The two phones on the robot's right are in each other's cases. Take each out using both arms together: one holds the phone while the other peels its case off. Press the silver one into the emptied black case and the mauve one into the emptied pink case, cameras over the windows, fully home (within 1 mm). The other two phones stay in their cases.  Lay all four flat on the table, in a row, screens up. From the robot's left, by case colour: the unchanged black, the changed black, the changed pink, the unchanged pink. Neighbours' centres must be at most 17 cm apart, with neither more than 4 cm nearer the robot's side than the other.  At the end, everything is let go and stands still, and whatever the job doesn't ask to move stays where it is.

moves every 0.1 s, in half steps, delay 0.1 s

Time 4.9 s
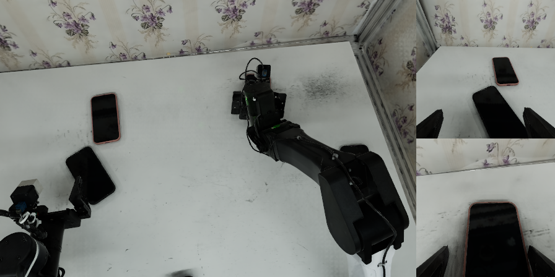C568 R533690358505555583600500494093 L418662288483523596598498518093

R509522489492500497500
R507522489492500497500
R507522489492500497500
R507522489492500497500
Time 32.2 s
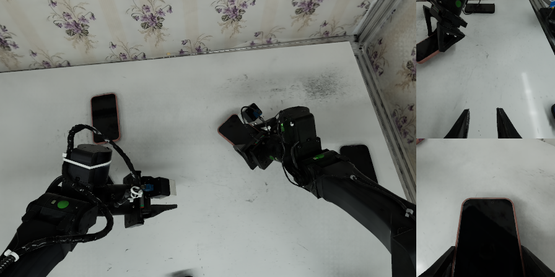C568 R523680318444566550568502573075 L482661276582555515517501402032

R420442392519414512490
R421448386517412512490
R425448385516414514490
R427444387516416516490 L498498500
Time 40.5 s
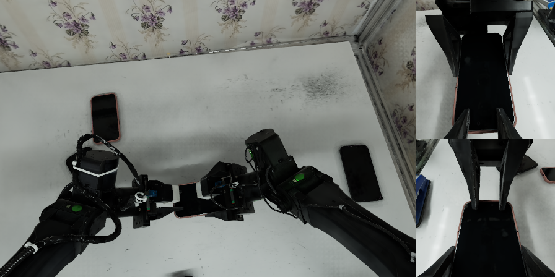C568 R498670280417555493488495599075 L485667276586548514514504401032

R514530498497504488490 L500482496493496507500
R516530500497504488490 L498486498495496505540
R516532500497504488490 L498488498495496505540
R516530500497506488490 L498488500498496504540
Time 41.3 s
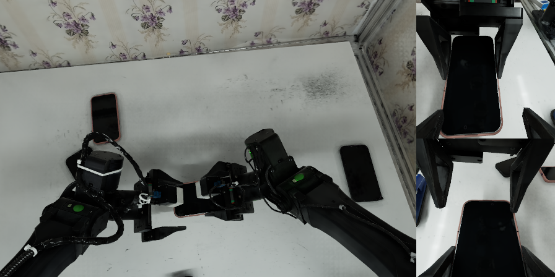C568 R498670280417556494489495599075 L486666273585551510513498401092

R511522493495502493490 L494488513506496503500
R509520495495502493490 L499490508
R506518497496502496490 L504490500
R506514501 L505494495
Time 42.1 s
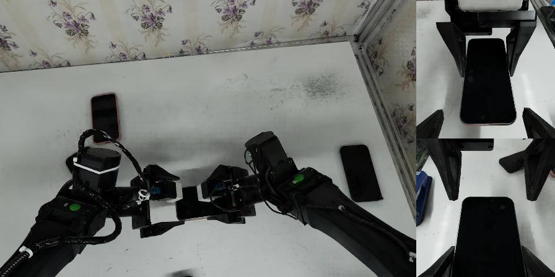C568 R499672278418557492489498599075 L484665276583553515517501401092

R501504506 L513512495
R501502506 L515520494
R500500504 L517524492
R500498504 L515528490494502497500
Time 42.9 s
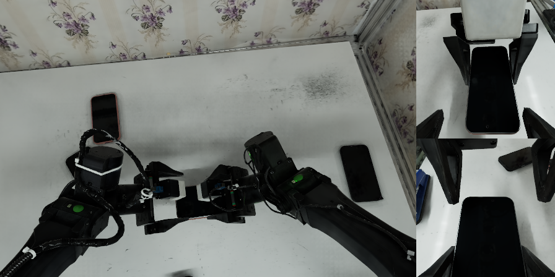C568 R499673279419558493489497599075 L487664278584551517517505402092

L504536482488502501500
L504536482488502501500
L504530486490502501500
L503516492494502499500
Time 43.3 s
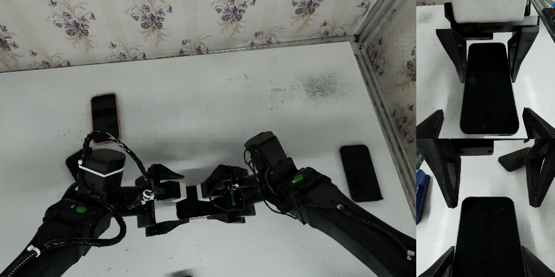C568 R499673279419558493489497599075 L487667276584552516517502401092

L502504496
hold
hold
L500500498500500500464
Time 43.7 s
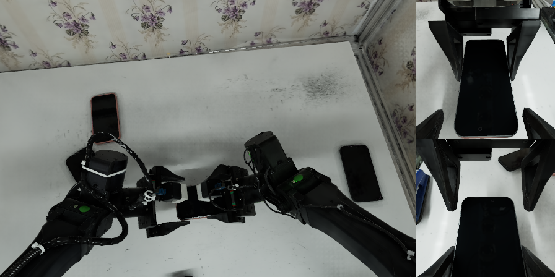C568 R499673279419558493489497599075 L487668276584552515516501401092

L500500498500500500464
L500500498500500500481
L500498500500500500486
L500498500500500500486
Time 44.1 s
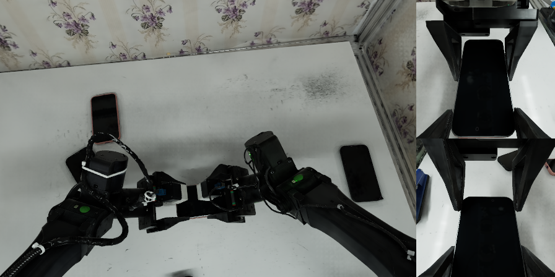C568 R499673279419558493489497599075 L487668276585551514516500401071

L500498500500500500486
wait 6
R500502498500500498490
R500504498
R500512500501500492490
R500520500501500488490
R506528501502500484490
R510534503502502480490
R529536507504502480490 L500496504
R547536508504502482490 L500496504
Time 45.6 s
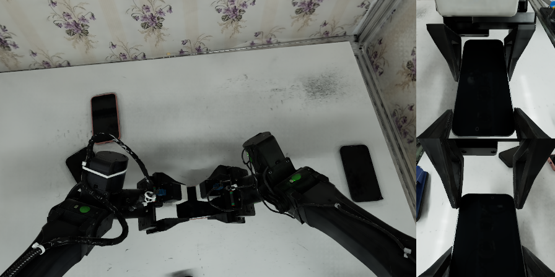C568 R500674279421560493489498599075 L487669275584552513516499401071

R569532512504502484490 L488494503
R589530512502504486490 L478490501
R587526516501514488490 L454486495
R574516521503524492490 L435482488
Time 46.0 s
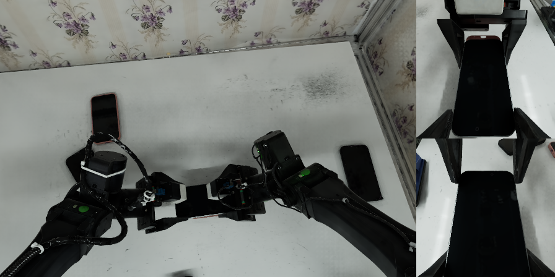C568 R508677281423563494491498600075 L485669276584553514517499401071

R539502529505540495490 L414486482504504500490
R512496540506554497490 L404490477506506501490
R494492554506568499490 L393508471506510503490
R487492561506576501490 L387524467504510502490
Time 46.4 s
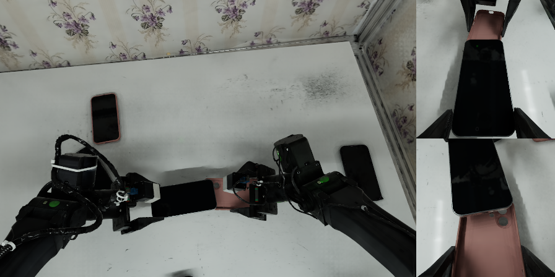C568 R514679284424564508509498600075 L470671275581556517521499402071

R484490567506582503490 L397530466504512500490
R487484575507586505490 L413534468502514498490
R491480579509590507490 L445530471500514496490
R493476582509592507490 L466524478503512494490
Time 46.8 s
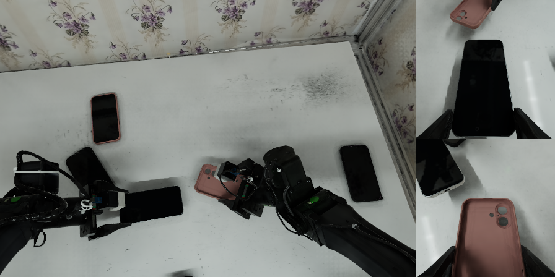C568 R510679289430564532540498591075 L452678273579559517521501402071

R497478580509592507490 L488516484503510494490
R501482579507594507490 L497512488501508494490
R502484583509594507490 L501506488499504494490
R502480583509594507490 L501502490497502494490
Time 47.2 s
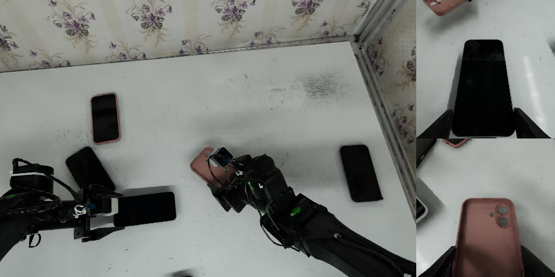C568 R506678296446563555571499571075 L449681272579559515517503401071

R505476581511594507490 L501498490497502494490
R507476577511594507490 L501498490497500494490
R512482574510586503490 L501498490495500493490
R514488570508576501490 L501498490495500493490
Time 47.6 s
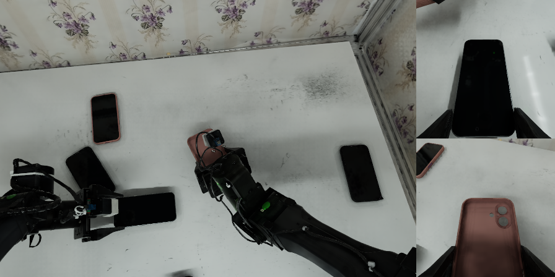C568 R500676306467560573592501540075 L449681272579559515516504401071

R516492566506558497490 L503498490495500493490
R515492558507542495490 L505498491495500493490
R517496540505530493490 L507496493497500494490
R521498529505522493490 L505496495
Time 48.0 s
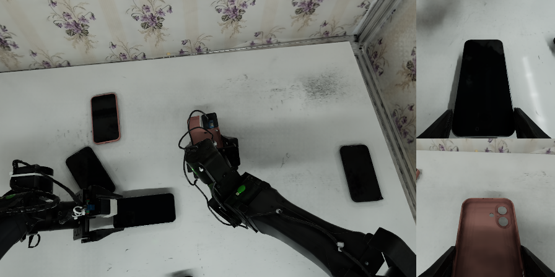C568 R497674315482559579598503519075 L448681271580558515516503401071

R524500517505518491490 L502498496
R525500513505516491490
R521498512507514493490
R520496514507514493490
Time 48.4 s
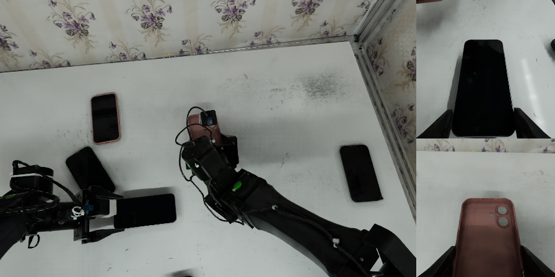C568 R498674316485560579599503517075 L449681271581557514516502401071

R518496514507514493490
R517496512507512495490
R513496510507510495490
R511496505504506496490
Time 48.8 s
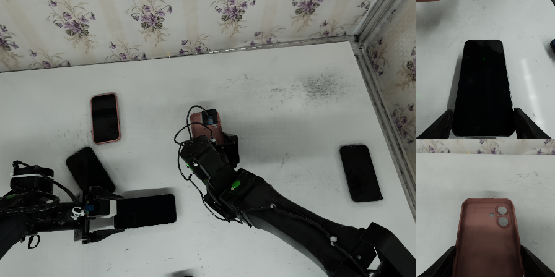C568 R499674317489559580599501513075 L449681270581557514516501401071

R506498503
hold
hold
hold
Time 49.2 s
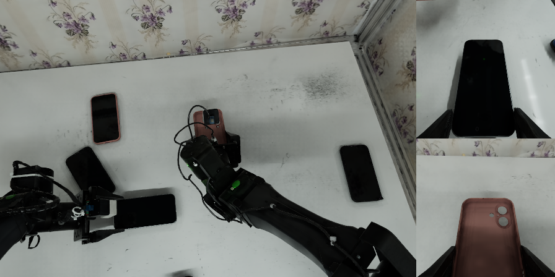C568 R500674318492557582599499511075 L449681270581557514516501401071

hold
L500506500
L500510500
L500522502
L498530504
L497530508
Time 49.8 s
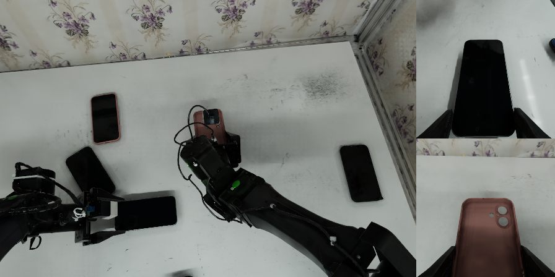C568 R500674318492557582599499511075 L449683269581556513516499401071

L497526510506498501490
L497520512508500503490
L499518512508500503490
R498502500 L499518512506500503490
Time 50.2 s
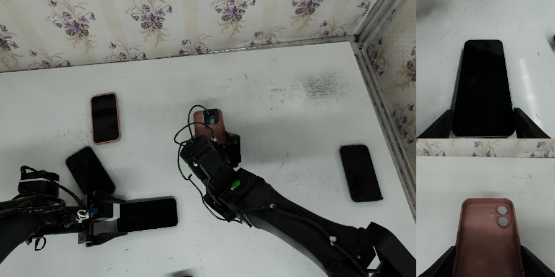C568 R500674318492557582599499511075 L449687269582556513516499401071

R496504500 L499520508
R484512498 L499516508
R472520497 L497514508
R462534496 L495512507
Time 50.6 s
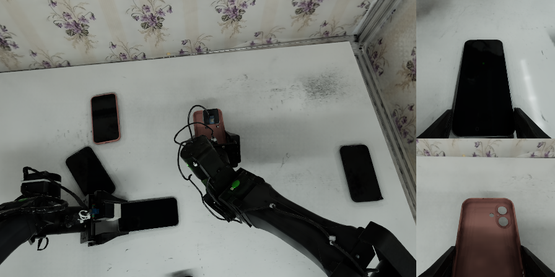C568 R500675318492557582599499510075 L450689270582555514517500401071

R453540492502500502490 L495510505504500504490
R462544494 L495506505503500506523
R476548499506502503490 L495504505503500506523
R489546505506504503490 L493498505503500506517
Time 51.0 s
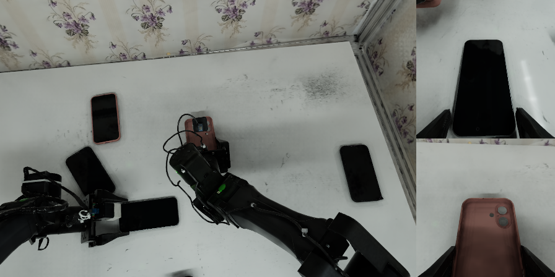C568 R494683317491559580599499513075 L450689270583555514517500401084

R498546504506504503490 L493494505503500506500
R502546500 L493474505503500506500
R504546496 L493456505503500506500
R502534496 L493428507503500506500
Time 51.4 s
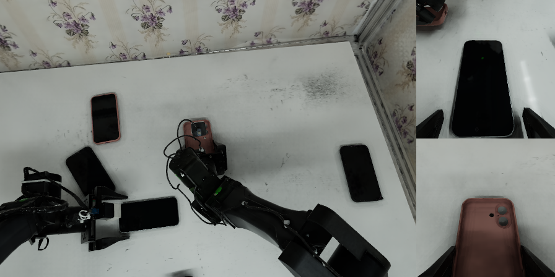C568 R493690318490557581599500512075 L450688269583554513517499401092

R502526496 L493406511505500507500
R504518496 L493410507503500506500
R507516493 L494422499501500506500
R507512491499502494518 L491448509497494506500
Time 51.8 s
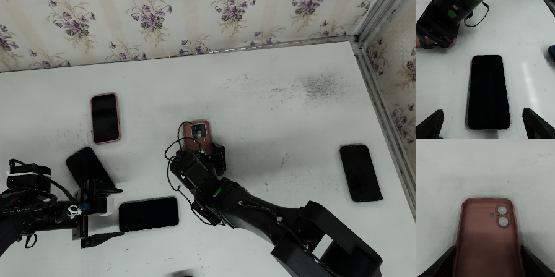C568 R492692318489556582599502512075 L450676271583554515517502401092

R509510491499502494519 L485464524497486506500
R509506491499502494515 L470476567499470508500
R509502491499502494500 L458482604501454508500
R507490491 L445486645505440509500
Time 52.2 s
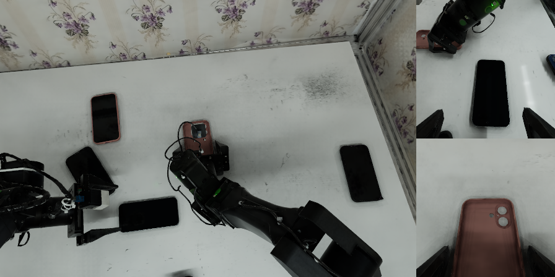C568 R492692318490556582599502512092 L448672274582554519524498403092

R509476491499502494500 L436492670505430509500
R507448491 L431500675503424508500
R505418493 L429502675503418510500
R502396496 L437496648505414511500
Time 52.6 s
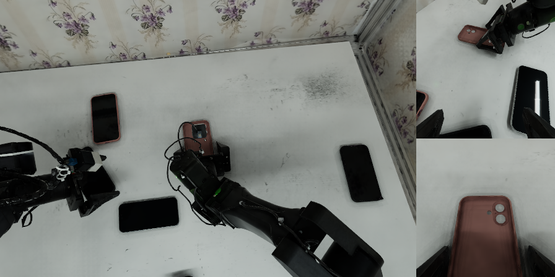C568 R493691317491558581599499511092 L443672294574554541551495414092

R498386498 L443488626507412513500
R507410495 L454484597509412511500
R517436490 L461484574509410511500
R550464482497502494500 L459472562511408511500
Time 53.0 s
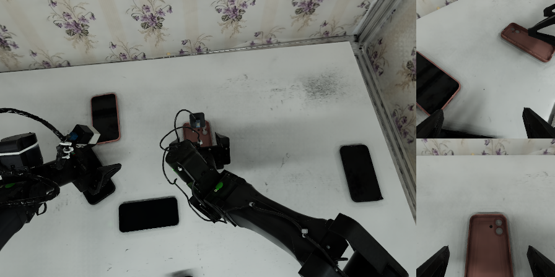C568 R492678318490556583599502511092 L439676307555559560577492437092

R577474477499502494500 L454454563517404512500
R617482467498502496500 L450446565521402512500
R643484468 L447446560521402510500
R652480471502502500500 L443450556521402510500
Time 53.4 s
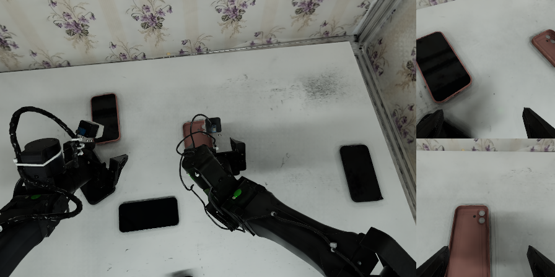C568 R505676313493558581600499510092 L439678311529564572595493469092

R646478473 L442450552521404510500
R636478472506496501500 L439456557521414508500
R634482469506494501500 L440462569523426509500
R635486467504494498500 L441480576521444508500
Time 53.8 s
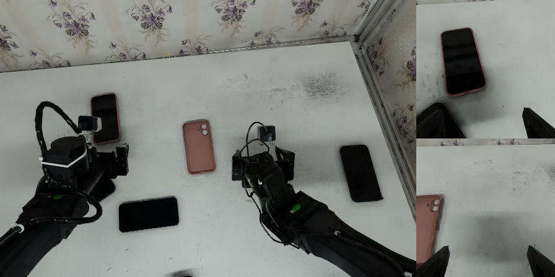C568 R532676308497559581600499504092 L438678315502565576600495502092

R635488467504492498500 L444498570519458508500
R633490467504490498500 L456498553519470508500
R631494465502488496500 L462488546523476509500
R627498462501486494500 L467468540525480509500
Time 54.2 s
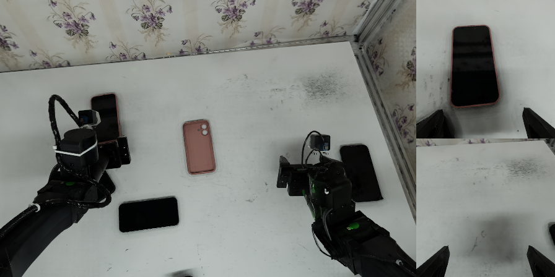C568 R558675303501558582600500499092 L434685321492566574599496514092

R623500460501484494500 L469458539525482509500
R614508457499480494500 L470456535523482509500
R604518456495478495500 L470460533521482508500
R573530462495476495500 L470462531519482510500
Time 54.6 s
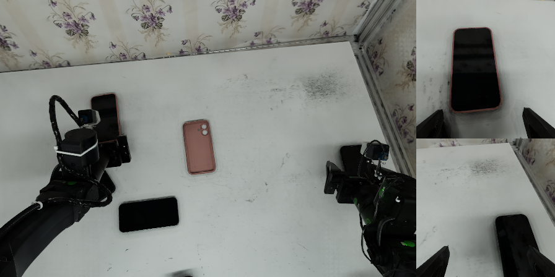C568 R585673299506556583600498494092 L434685322491564576599496515092

R550538468494474497500 L470462529519482510500
R521546474494474499500 L473464527517484508500
R504546482498476500500 L479470522515488508500
R491536491502480498500 L484480514509490505500
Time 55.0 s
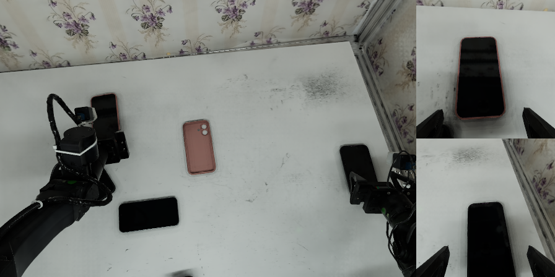C568 R597679294503559581600498497092 L432682325486560579598497519092

R486526496504484498500 L489490507505494505500
R486512500506488499500 L494498501
R490502501506492499500
R492500497504494498500 L502504498
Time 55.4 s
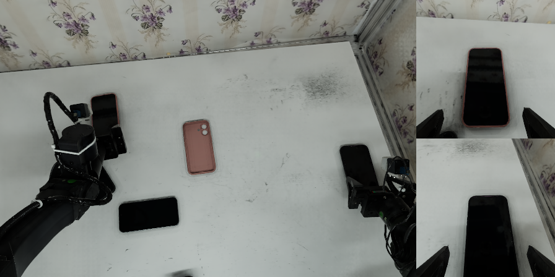C568 R597683294500559581600497502092 L430680327482556581597498523092

R491502495502494500500 L502506496
R491504493500494502500 L502504496
R489506493500494502500 L502504496
R491504493 L502504496
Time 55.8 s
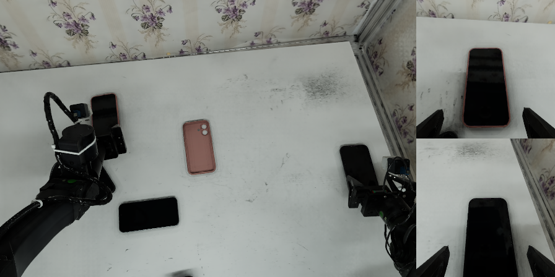C568 R597683294499558582600497503092 L430680327482556581597499523092

R495504495 L502504496
L502504496
L502504496
L502504496
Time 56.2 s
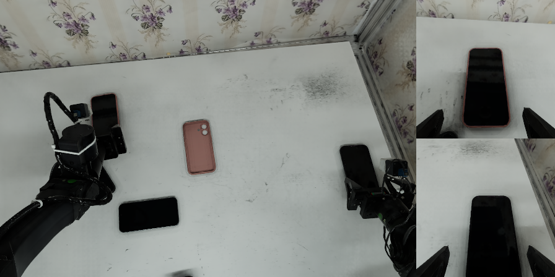C568 R596684293498558582600498505092 L430680327482556581597499523092

L502504498
L502504496
L502504496
L502504498
L502502498
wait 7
R502500504 L500504504
R501504508 L499508512
R504510521 L497516530
R506516533 L494520550
